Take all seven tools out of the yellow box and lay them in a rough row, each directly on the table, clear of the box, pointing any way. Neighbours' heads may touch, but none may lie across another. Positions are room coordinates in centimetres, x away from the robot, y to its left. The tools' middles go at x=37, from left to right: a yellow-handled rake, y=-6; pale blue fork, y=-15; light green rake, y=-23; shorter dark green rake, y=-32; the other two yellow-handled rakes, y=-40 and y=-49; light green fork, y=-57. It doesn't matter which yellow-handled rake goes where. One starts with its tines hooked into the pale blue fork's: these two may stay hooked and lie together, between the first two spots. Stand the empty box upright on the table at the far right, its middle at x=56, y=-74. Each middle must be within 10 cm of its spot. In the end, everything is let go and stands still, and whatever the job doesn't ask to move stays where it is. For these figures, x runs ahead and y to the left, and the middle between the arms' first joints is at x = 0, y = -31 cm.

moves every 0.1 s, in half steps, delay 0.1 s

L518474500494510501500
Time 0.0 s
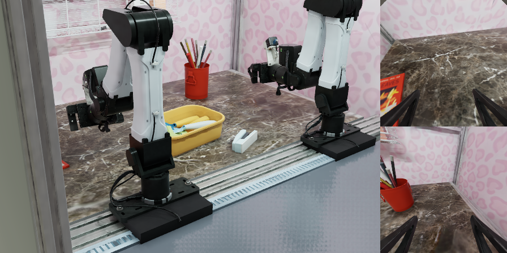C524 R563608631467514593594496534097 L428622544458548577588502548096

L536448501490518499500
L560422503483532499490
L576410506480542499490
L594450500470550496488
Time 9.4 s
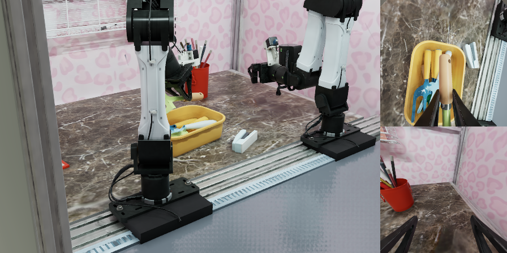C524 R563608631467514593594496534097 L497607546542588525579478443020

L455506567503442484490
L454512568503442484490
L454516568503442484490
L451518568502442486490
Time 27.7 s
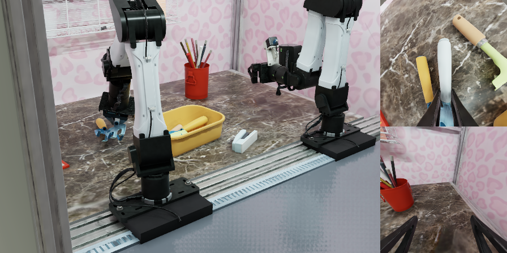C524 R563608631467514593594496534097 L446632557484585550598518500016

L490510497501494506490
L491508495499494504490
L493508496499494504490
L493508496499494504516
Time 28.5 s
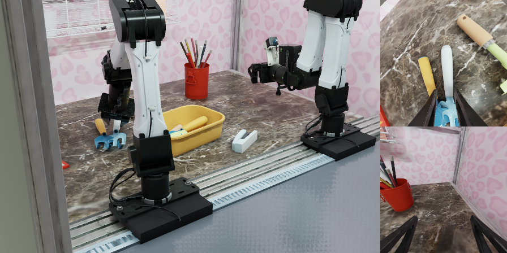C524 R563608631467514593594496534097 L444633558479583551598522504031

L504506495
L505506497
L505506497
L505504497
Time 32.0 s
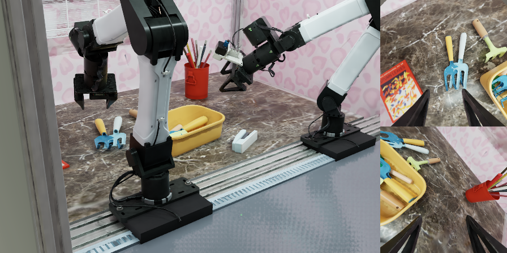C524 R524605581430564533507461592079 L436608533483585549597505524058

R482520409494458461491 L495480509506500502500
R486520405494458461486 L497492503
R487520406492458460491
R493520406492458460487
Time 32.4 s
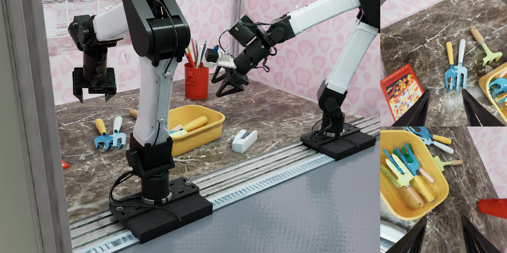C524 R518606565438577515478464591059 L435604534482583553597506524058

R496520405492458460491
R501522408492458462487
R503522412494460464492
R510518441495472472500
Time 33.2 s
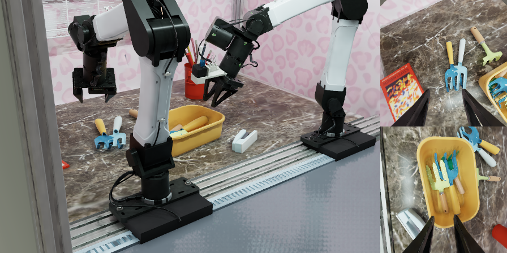C524 R513609546457590496445477580037 L435604534482583552597506524058

R511510462495482481495
R511510462494484482500
R510508469494486485500
R513508472496488486500
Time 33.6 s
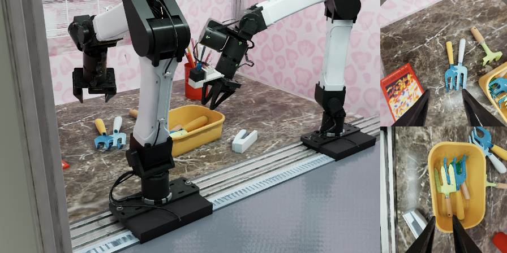C524 R512610541462592493438481576032 L435604534482583552597506524058

R512506473496488486500
R509506471496488486500
R509506474497490487500
R510506475497490487495
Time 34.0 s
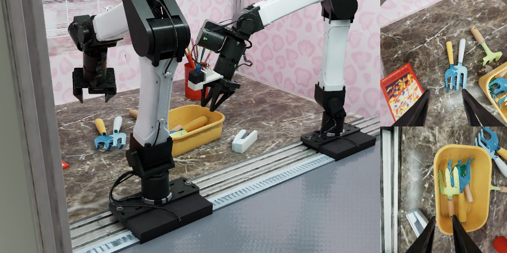C524 R512610539466593491434483573032 L435604534482583552597506524058

R512506476496490486495
R511506481497492487500
R513506485496492489500
R514506486498494490500
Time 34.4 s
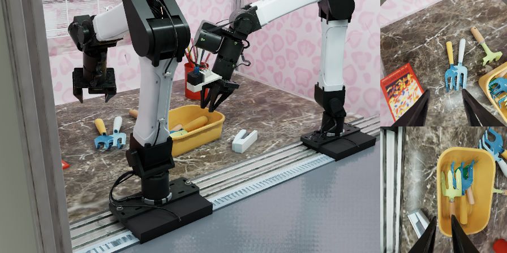C524 R512610537468594490432485572028 L435604534482583552597506524058

R513504487496494492500
R512504489496496492500
R512504489496496492500
R510504491498496493500
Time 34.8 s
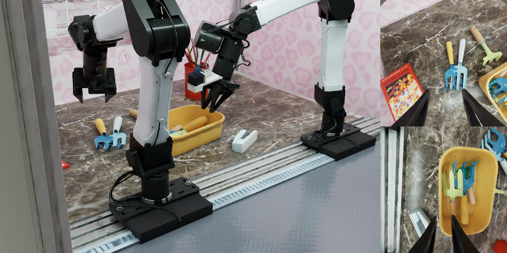C524 R512611537469594489432486572028 L435604534482583552597506524058

R508504494
R504502495
hold
hold
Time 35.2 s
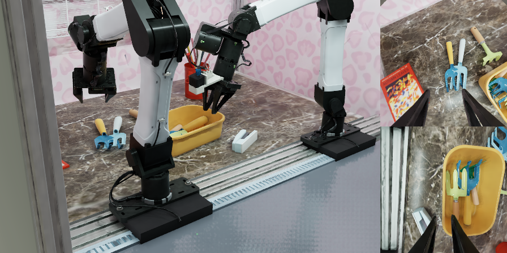C524 R513611536472595488430488571028 L435604534482583552597506524058

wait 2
R491518495
R485538490
R477554486500502500500
R476562488
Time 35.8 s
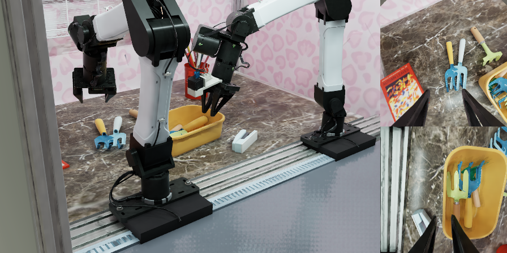C524 R512614534472595487429489570028 L435604534482583552597506524058

R479564491
R481562495500506503500
R481552497501506506500
R483546499501506506500
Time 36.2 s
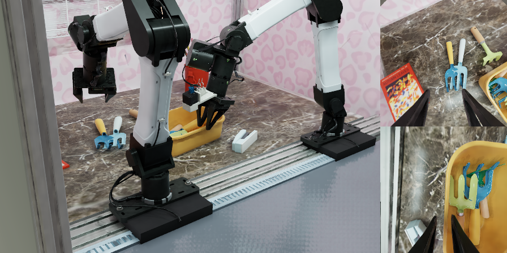C524 R509623532474596487429490570028 L435604534482583552597506524058

R486536501502506504500
R489530501502504504500
R495522503
R499516507
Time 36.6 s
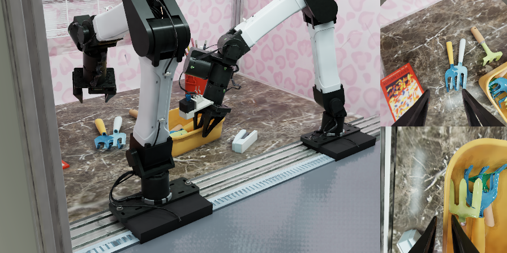C524 R507627531472595487429489570028 L435604534482583552597506524058

R502514507
R504514508
R506514508
R506514508
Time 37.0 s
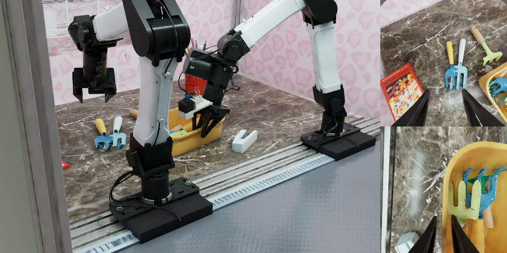C524 R506627531471595487429488570028 L435604534482583552597506525058

R506512508503504497473
R501506506501504498473
R499504504500504500491
R503504503
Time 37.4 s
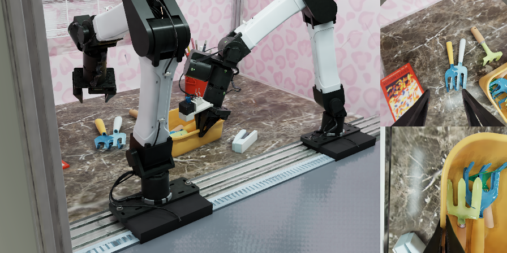C524 R507628532471595488430488570004 L435604534482583552597506525058

R503504503
R503504503
R504482501
R504460501
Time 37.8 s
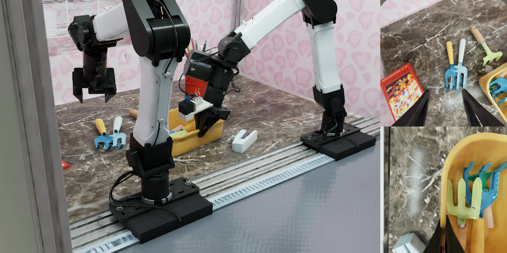C524 R507628532471595488431487571004 L435604534482583552597506525058

R504440501
R503422500
R499416502
R493410502502498507497
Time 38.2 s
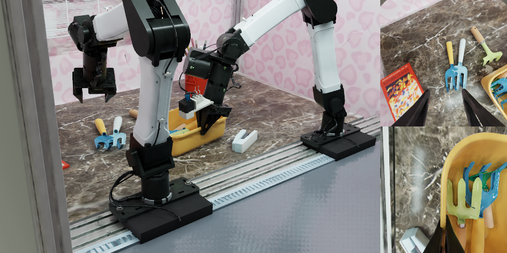C524 R509626532476596488431492572004 L435604534482583552597506525058

R486412501500496513497
R479412501502496517497
R476420501499496520497
R472424500501496521497
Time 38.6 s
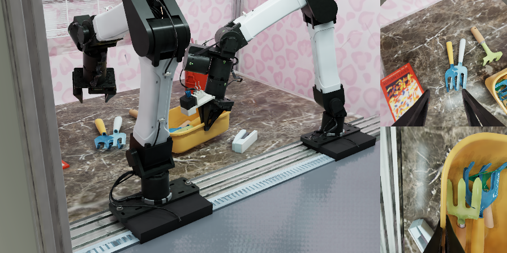C524 R511623532481598489431495572004 L435604534482583552597506525058

R472428500499496523497
R469430500499496523497
R467430499501496524497
R467430499501496524497
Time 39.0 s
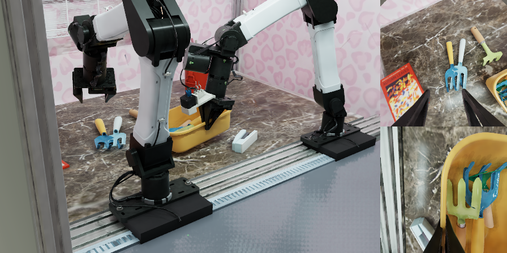C524 R511623532482598488431496572004 L435604534482583552597506525058

R469436500499496523497
R479456501500496516497
R492484501501498508497
R499504502
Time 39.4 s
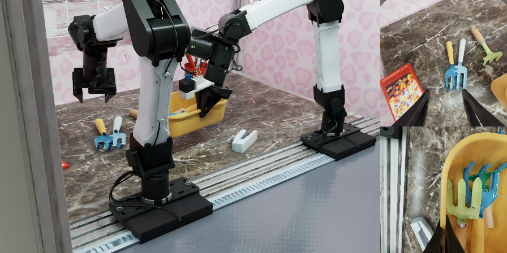C524 R507613532472595487431489571004 L435604534482583552597506525058

R500510503
R500510503
R502510501
R502510501
R502508501
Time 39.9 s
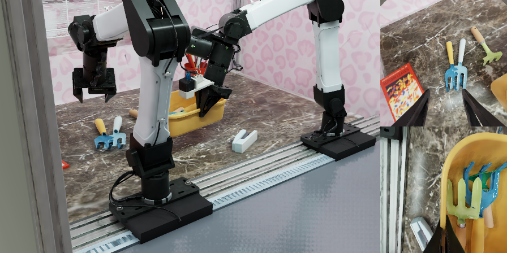C524 R507614532471595487431489571004 L435604534482583552597506525058

R499504502
hold
hold
hold
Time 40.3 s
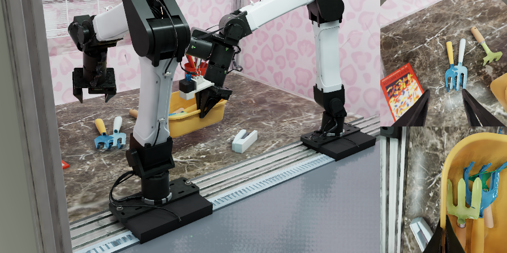C524 R507614532471595487431488571004 L435604534482583552597506525058

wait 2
R510496519500510497497
R521488538500520497497
R537484559500534497497
R547478575501542498497
R553478580500548500497
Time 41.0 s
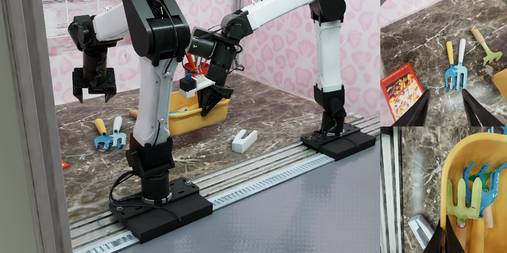C524 R509614537471595490437489577004 L435604534482583552597506525058

R551484579500548500497
R553494578501548498497
R553498578500548497497
R551498579500548497497
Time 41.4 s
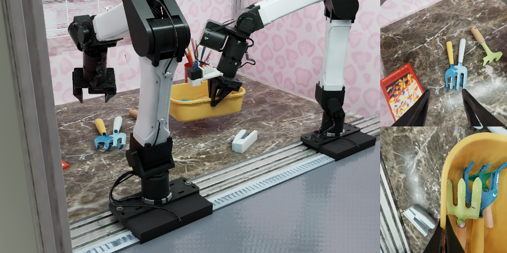C524 R517612550469595498458488590004 L435604534482583552597506525058

R551496579501550498497
R551496579501550498497
R554498576500548497497
R552500575500546497497
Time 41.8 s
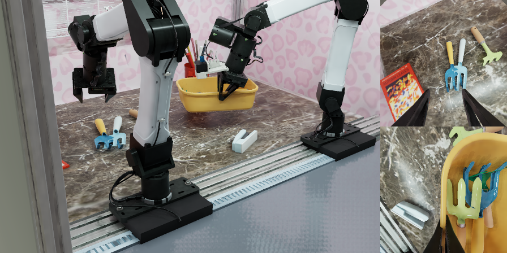C524 R524611563468595505482488598004 L435604534482583552597506525058

R552500572501546496497
R553502570501542496497
R553502570501540496497
R556504573501538496497
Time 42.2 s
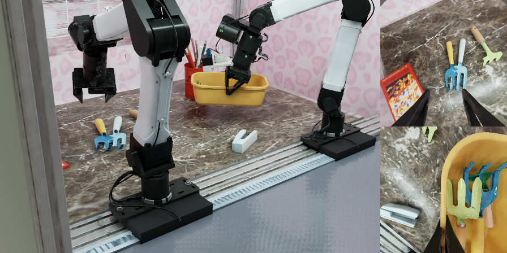C524 R531611577470595513508489599004 L435604534482583552597506525058

R556502573501536496497
R556504573499534494497
R555502572499534494497
R553504570499532494497
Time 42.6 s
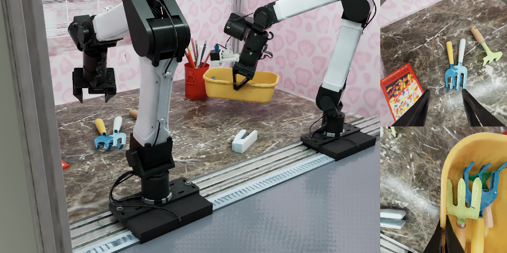C524 R537612588473595518525489596004 L435604534482583552597506525058

R552504569499532494497
R551506571499532494497
R549506572498532496497
R545506574498532496497
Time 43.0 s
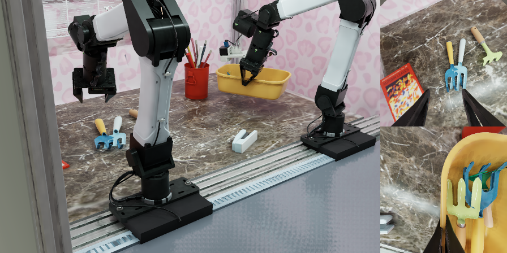C524 R547612601478595523545489589004 L435604534482583552597506525058

R541502579500532497497
R532498584501532498497
R528496588503534500497
R524496590503538500497
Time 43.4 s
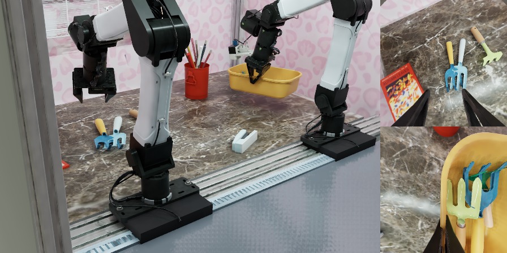C524 R554614612483595525558490581004 L435604534482583552597506525058

R522498589503540500497
R515498585501540498497
R510500581503540497497
R502500585503530497497
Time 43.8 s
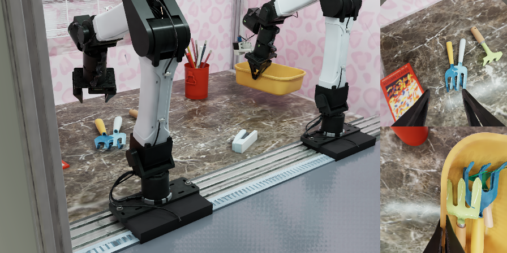C524 R557614625488595528573490568004 L435604534482583552597506525058

R498502587501520498497
R490504588500510497497
R481506586500506497497
R467508577
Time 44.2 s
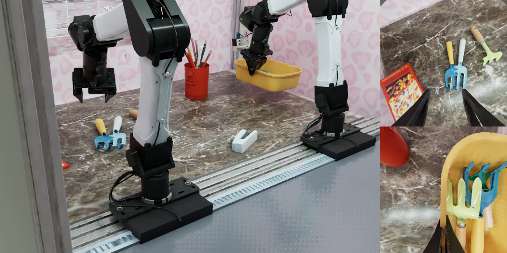C524 R555615642490595531580489559004 L435604534482583552597506525058

R459512568
R454516561495500493497
R453520557495500493497
R451526550495500493497
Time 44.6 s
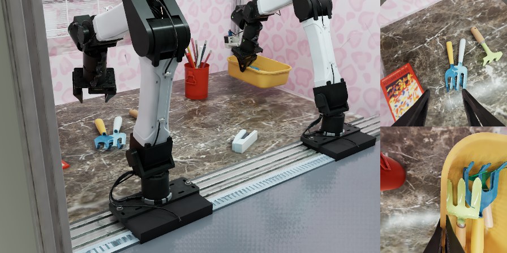C524 R548616654489594532580489559004 L435604534482583552597506525058

R454530543495500493497
R471526525494500492497
R479528519494502492497
R484528513494502492497
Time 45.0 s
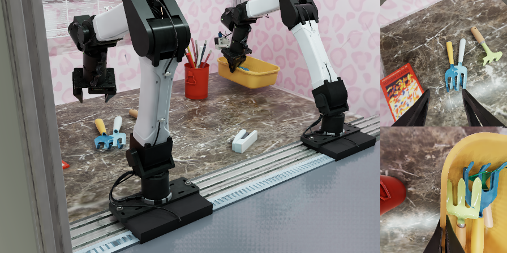C524 R540620662489594532580489560004 L435604534482583552597506525058

R484530513495502493497
R489526507495502493497
R493526499495500493497
R494524501497500495497
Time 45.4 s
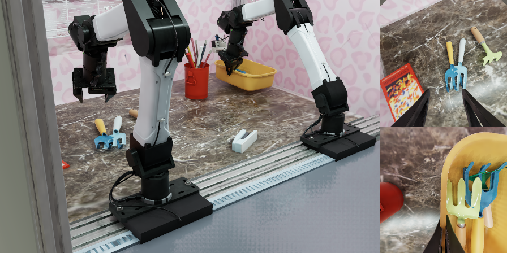C524 R538624665490595530580489559004 L435604534482583552597506525058

R494522501497500495497
R492524504
R492520504
R492520504
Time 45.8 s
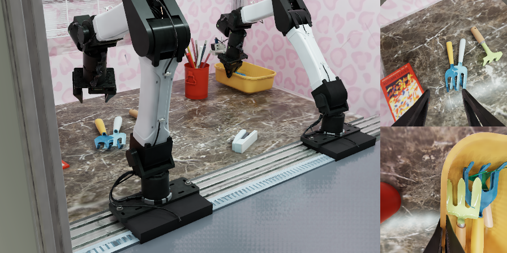C524 R538626665491595529580490560004 L435604534482583552597506525058

R493520502
R493520502
R494518501
R495518496
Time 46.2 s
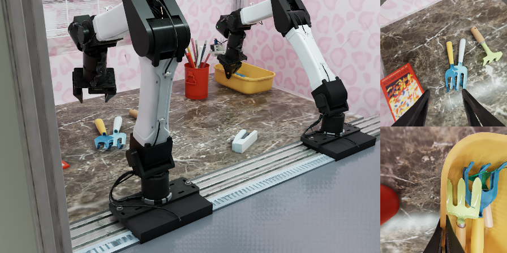C524 R537627666490595530580489559004 L435604534482583552597506525058

R497518495
R497518495497502495497
R498520493497502495526
R497516495498500496526
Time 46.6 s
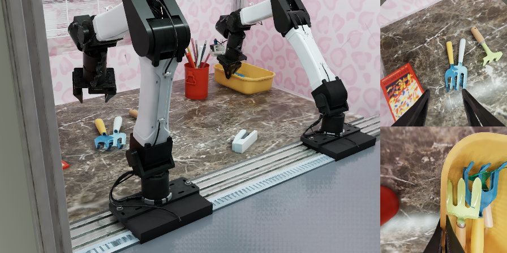C524 R537627666492595531579488559012 L435604534482583552597506525058

R499514494496500499518
R502516491493500499500
R501516490493500499500
R502514488493500499500
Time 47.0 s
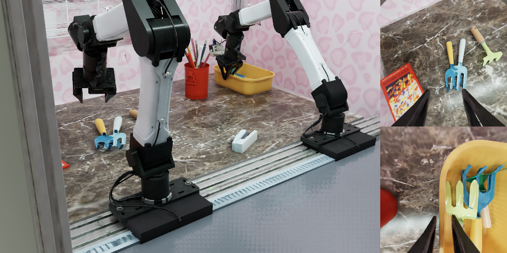C524 R537627667492594532579486559029 L435604534482583552597506525058

R502510488493500499500
R502506488
R501504493
R501502496
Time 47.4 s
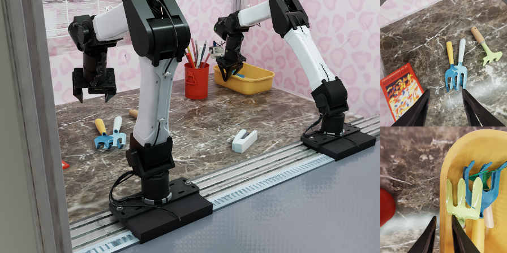C524 R537629666493595531580487559029 L435604534482583552597506525058

hold
hold
hold
R502476491
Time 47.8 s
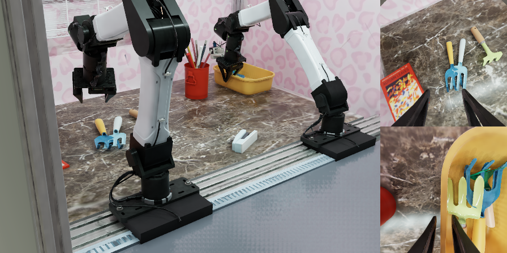C524 R537629665493595530580487559029 L435604534482583552597506525058

R504450483
R506420474
R504388470
R523382472504498508500
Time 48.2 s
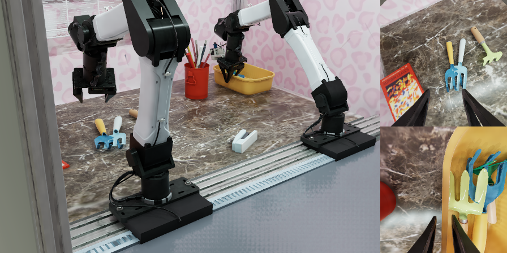C524 R538628663495597526579488560029 L435604534482583552597506525058

R542394475501496511500
R566432480495494512500
R581470481490492509500
R565492484488492505500
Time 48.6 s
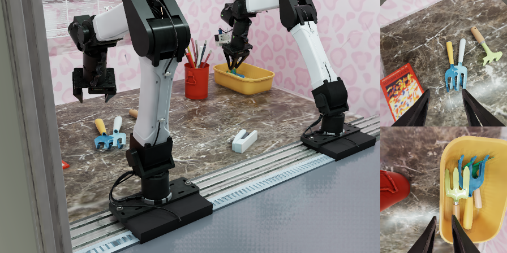C524 R543616660490596525579492560029 L435604534482583552597506525058

R548492483491490505500
R534482484495488509500
R531482482495488509500
R525474489499490507500
